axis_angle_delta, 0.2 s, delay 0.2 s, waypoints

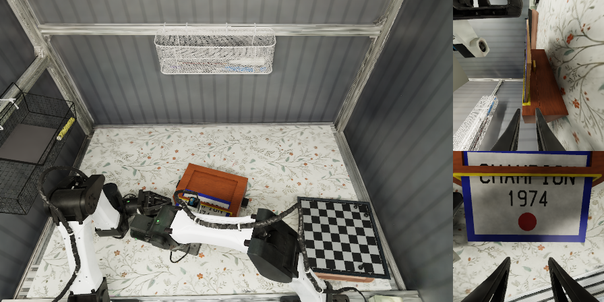R 184 62 91, 34 -13 -93, -33 -95 1, 60. L 317 150 70, 9 -100 -1, -2 1 -100, 25. Camera -122 -49 882, 63 -1 -77, -2 -100 0

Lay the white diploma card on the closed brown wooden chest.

right position: 0.9 0.1 -1.7; rotation: 0.40 -0.91 0.07 0.3; gripper: 6.0
left position: 1.3 0.5 2.4; rotation: 0.08 -0.12 0.99 4.7; gripper: 2.6
